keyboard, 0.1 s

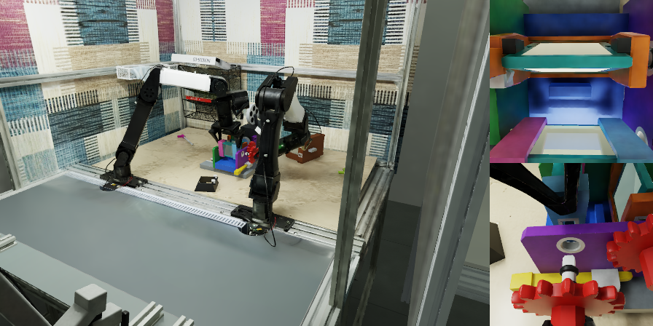R 53 477 1260, -78 49 39, 49 10 87, 20. L -64 446 1324, 11 97 21, 86 1 -50, 87. Camera 576, 0 37 93, 100 0 0

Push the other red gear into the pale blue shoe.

R> x14 L> f2 s1 x13
